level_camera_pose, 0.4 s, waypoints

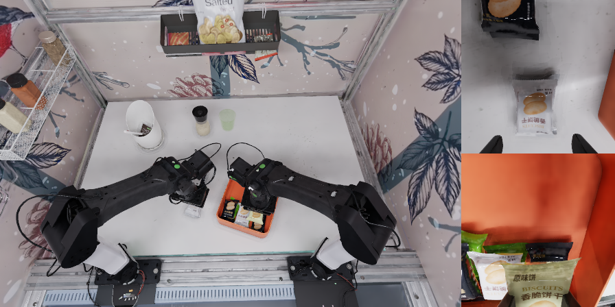R 74 794 267, 1 100 -1, 96 -1 -27, 36. L -142 792 304, 3 99 11, 95 0 -30, 60. Camera 866, -2 85 52, 100 2 0
R519698317501600499596499473036 L465698326503599511595500470060

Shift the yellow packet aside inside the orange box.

R516698329499600500597501476033 L463690325503599511595501470055
